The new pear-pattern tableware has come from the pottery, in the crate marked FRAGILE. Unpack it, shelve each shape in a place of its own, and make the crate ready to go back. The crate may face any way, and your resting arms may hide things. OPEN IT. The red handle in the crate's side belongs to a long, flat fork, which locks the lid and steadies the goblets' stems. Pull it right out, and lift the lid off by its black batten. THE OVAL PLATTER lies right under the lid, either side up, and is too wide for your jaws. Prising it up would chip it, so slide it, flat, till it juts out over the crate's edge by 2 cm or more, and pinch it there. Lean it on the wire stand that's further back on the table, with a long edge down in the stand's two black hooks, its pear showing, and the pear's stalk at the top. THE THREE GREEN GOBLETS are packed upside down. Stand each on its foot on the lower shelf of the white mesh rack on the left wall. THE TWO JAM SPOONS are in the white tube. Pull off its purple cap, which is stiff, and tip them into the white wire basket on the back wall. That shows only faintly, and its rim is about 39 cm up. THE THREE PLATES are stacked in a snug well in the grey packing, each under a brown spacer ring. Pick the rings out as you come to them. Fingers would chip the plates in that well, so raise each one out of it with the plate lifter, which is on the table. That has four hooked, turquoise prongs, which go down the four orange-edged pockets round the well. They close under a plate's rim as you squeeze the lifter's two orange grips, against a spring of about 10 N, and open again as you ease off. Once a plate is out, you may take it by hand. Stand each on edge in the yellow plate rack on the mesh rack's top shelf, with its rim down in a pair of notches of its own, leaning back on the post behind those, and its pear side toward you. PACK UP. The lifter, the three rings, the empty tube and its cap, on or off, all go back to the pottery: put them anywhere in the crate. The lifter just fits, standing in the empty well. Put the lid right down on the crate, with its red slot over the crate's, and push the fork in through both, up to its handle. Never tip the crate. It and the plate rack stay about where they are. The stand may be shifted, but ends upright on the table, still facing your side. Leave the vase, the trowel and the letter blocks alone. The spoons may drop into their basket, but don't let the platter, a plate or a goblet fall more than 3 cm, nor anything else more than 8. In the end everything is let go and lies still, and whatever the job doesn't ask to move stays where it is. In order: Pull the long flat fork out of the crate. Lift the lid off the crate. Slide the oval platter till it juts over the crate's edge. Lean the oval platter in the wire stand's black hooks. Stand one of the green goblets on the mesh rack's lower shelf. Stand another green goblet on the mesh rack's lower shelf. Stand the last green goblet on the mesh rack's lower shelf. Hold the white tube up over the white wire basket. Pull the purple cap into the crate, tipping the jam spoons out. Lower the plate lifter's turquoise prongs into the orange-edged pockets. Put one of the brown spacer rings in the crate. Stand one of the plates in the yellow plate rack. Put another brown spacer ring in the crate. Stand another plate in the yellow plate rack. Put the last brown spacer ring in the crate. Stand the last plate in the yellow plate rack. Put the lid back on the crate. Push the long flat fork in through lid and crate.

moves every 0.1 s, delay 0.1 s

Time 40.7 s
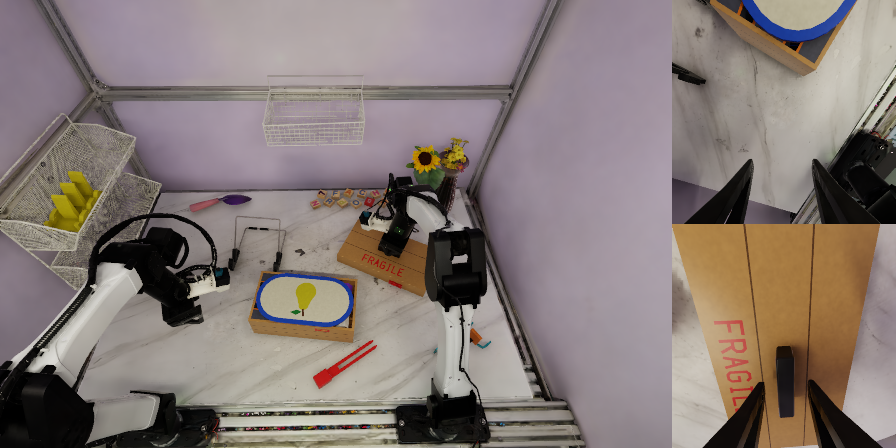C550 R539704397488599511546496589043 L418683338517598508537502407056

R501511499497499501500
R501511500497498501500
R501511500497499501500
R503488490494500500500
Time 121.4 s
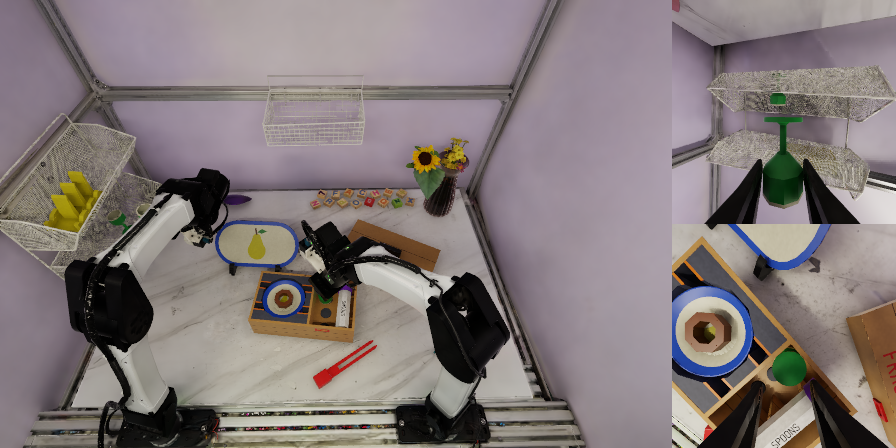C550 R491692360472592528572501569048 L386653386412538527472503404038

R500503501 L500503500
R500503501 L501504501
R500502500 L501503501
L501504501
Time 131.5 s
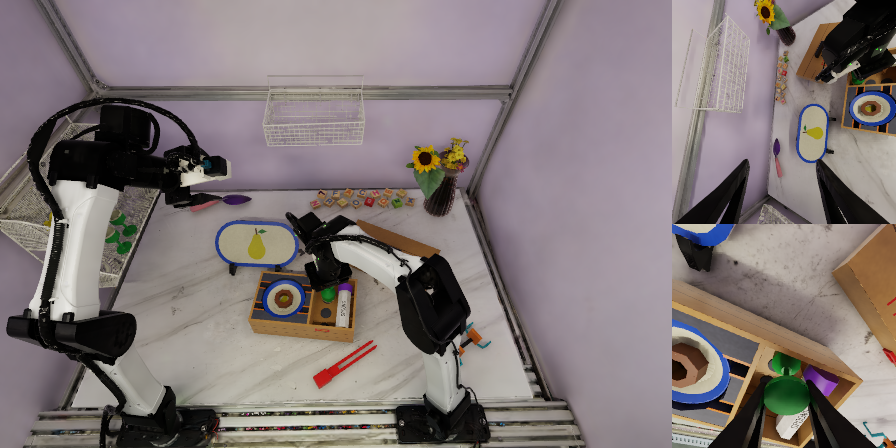C550 R493692361496599512594499535039 L438620381554566552506559419064

R489432504505493510490
R475426513510488519490
R467429518516481529490
R465432521520476537490
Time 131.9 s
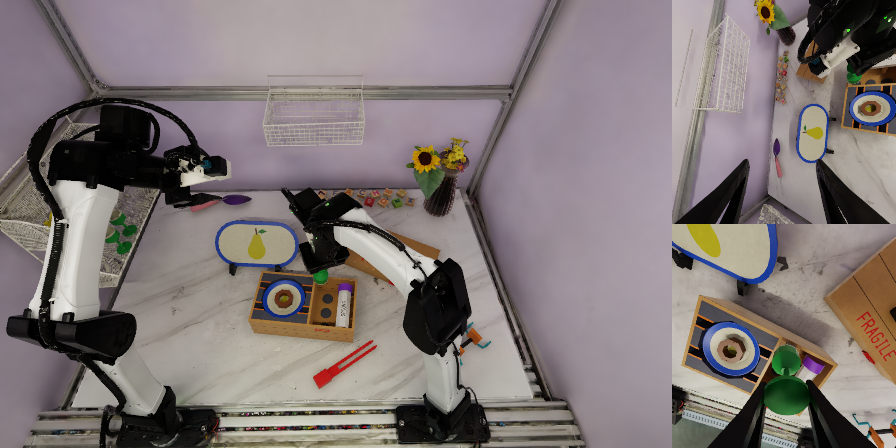C550 R488674365485597519591506540039 L438620381554566552506559419064

R464432522524472542490
R461429526527469546490
R456425526530467548490
R454421524533466549490
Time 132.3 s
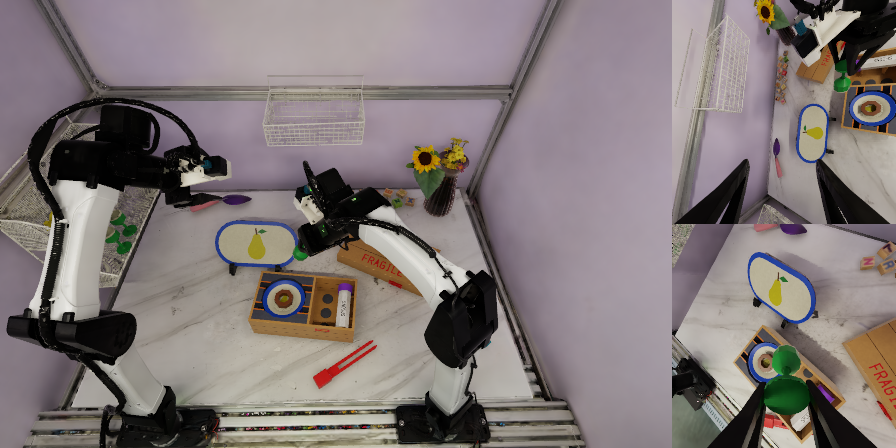C550 R480659371448580528574527561039 L438620381554566552506558419064

R455420522534466549490
R457417521535466550490
R461410517537466550490
R464412514537466550490
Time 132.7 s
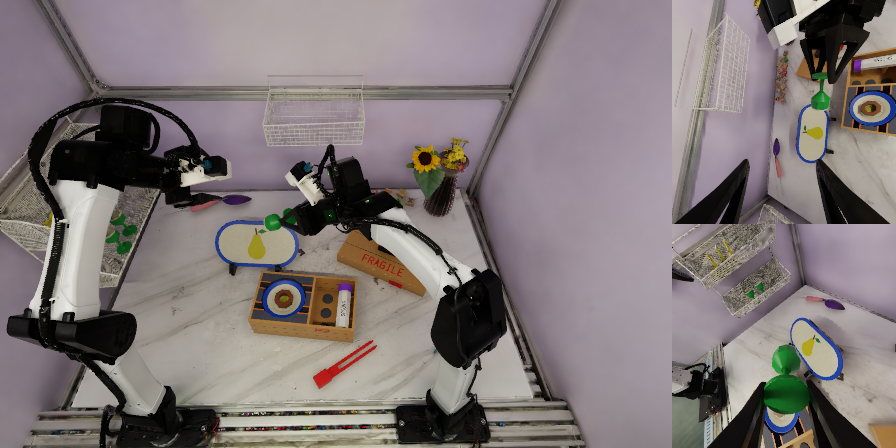C550 R468643379413542525541534584039 L438620381554566552506558419064

R467441516530470541490
R470465519524473533490
R482475511518481522490
R495472501514488515490
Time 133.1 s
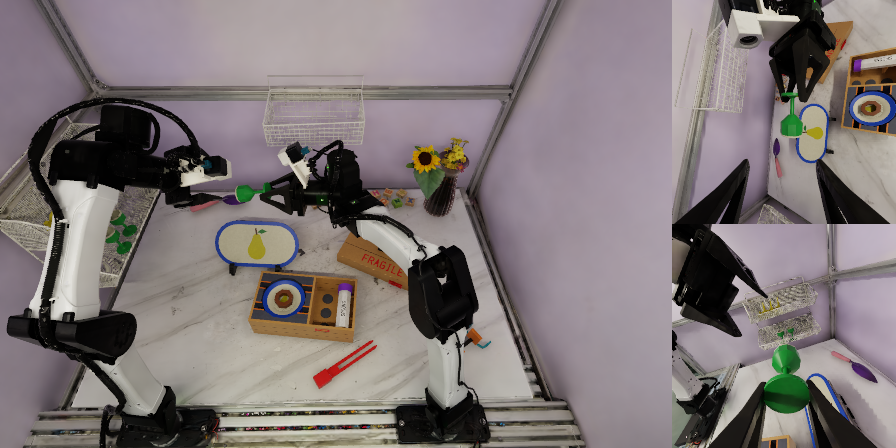C550 R456634388400504507508525596039 L438620381554566552506558419064

R505465492512493510490
R507463492512495508490
R507471495510497506490
R507476496508498504490
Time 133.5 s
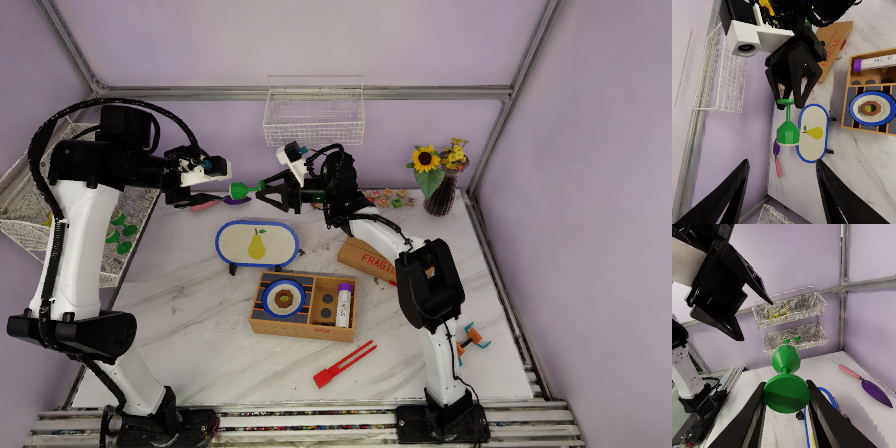C550 R454632388400496500499520598039 L438620381554566552506558419064

R507481498506499503490
R505487498504500502490
R502491498
R501493497
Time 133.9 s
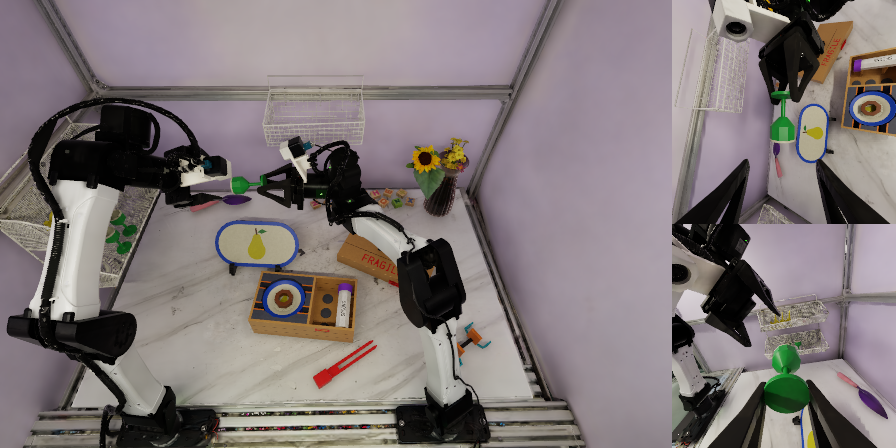C550 R456628388400493498497515599039 L438620381554566552506558419064

R500495497
R500496498
hold
R499502501
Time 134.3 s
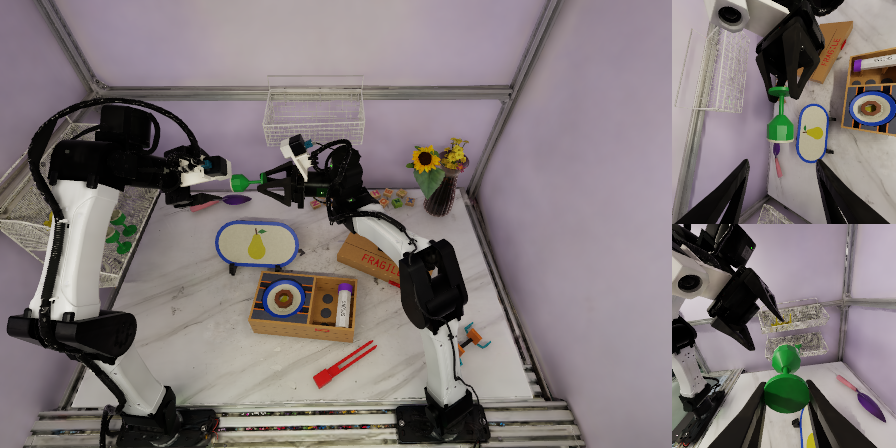C550 R456626387400492498497513599039 L438620381554566552506558419064

R499503501
R499504502
R499503502
R500503502
R500503502
R499503502
R499503501
R499503501 L506506510501500501500
R500502502 L512512520502500502500
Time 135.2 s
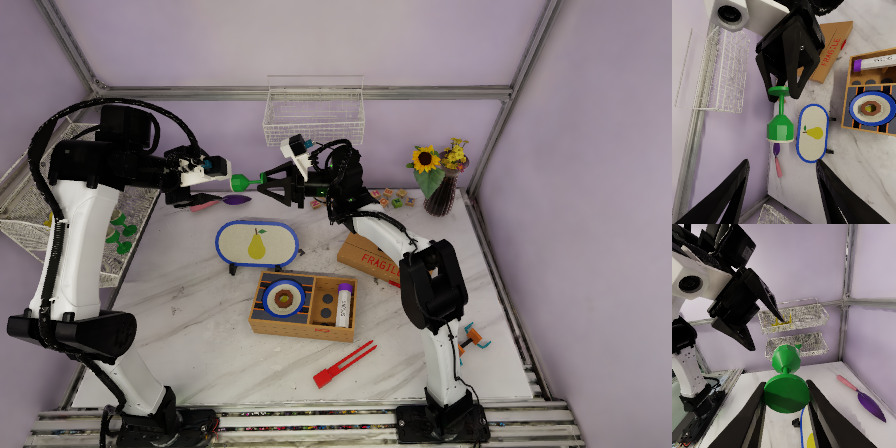C550 R456626387400492498497514599039 L438620381554566552506558419064

R500502502 L519520524501500502492
R500502501 L522526525499501502492
R499502501 L518523521499500501492
L513517518
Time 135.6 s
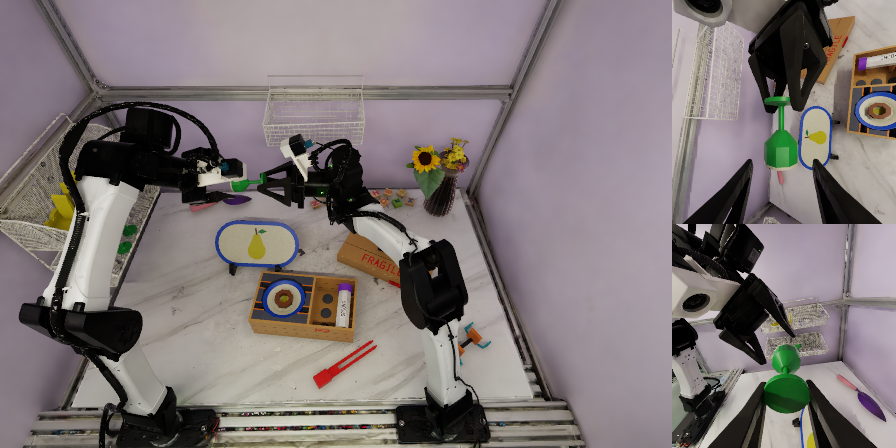C550 R456626387400492498497514599039 L444626386554568550503558419056

R500502501 L509513512500498500494
L508511509
L505505504
L503500501501499499500
